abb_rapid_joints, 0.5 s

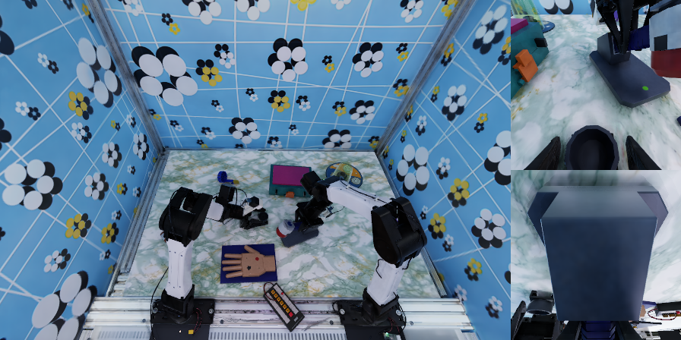R joints 26 107 74 -56 -23 93, 280 -99 58, -16 36 -92, -92 -38 1, 25. L joints -17 120 53 17 63 47, 336 42 28, 0 -94 -35, -100 -1 1, 61. Camera -119 67 883, 64 0 -77, 1 -100 0
T_ROB_R: MoveAbsJ [26.1,106.8,74.0,-56.0,-22.8,93.1], vmax, fine, tool0;
T_ROB_R: g_MoveTo 25.0;
T_ROB_L: MoveAbsJ [-17.2,120.0,53.3,17.2,62.9,46.7], vmax, fine, tool0;
T_ROB_L: g_MoveTo 60.8;

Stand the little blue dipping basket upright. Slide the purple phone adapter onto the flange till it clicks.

T_ROB_R: MoveAbsJ [25.8,106.8,73.7,-55.9,-22.6,92.7], vmax, fine, tool0;
T_ROB_R: g_MoveTo 45.6;
T_ROB_L: MoveAbsJ [-13.5,116.3,54.2,6.0,65.1,53.8], vmax, fine, tool0;
T_ROB_L: g_MoveTo 61.9;
